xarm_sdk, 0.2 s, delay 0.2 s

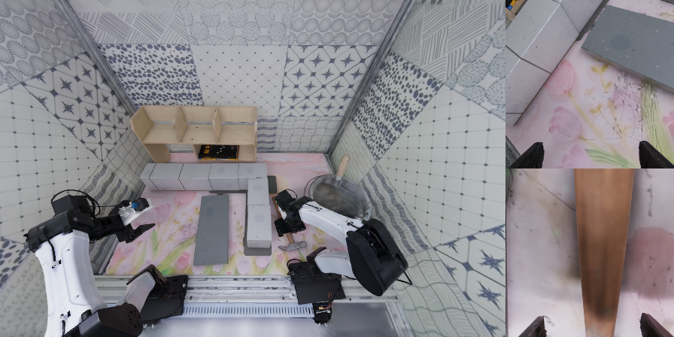R 165 -228 33, 1 1 -100, 15 -99 -1, 69. L 199 312 236, 52 -41 -74, -82 -49 -30, 70. Camera -75 -44 804, 63 -6 -78, -10 -100 0
right.set_servo_cartesian([165.3, -228.1, 32.6, -179.3, -0.4, 8.9])
right.set_gripper_position(663)
left.set_servo_cartesian([198.8, 311.6, 236.4, -157.8, -36.6, -72.7])
left.set_gripper_position(674)

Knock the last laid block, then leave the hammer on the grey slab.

right.set_servo_cartesian([164.6, -228.6, 21.1, -179.3, -0.4, 8.9])
right.set_gripper_position(673)
left.set_servo_cartesian([200.5, 329.5, 240.1, -153.1, -36.8, -76.0])
left.set_gripper_position(676)
